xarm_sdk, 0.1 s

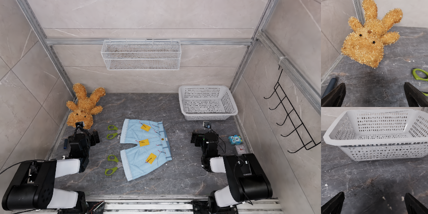R 366 -297 83, 91 -7 -40, -7 -100 0, 92. L 356 362 95, 87 32 -39, 31 -95 -9, 92. Camera -120 -49 883, 65 -1 -76, -1 -100 1
right.set_servo_cartesian([366.5, -296.7, 82.8, 179.7, -66.2, -3.9])
right.set_gripper_position(850)
left.set_servo_cartesian([356.3, 362.1, 94.9, -166.7, -66.5, 5.7])
left.set_gripper_position(850)

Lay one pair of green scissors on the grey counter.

right.set_servo_cartesian([367.6, -298.5, 84.5, 174.3, -63.9, 2.5])
right.set_gripper_position(485)
left.set_servo_cartesian([358.3, 358.6, 94.1, -162.0, -63.9, 0.0])
left.set_gripper_position(588)
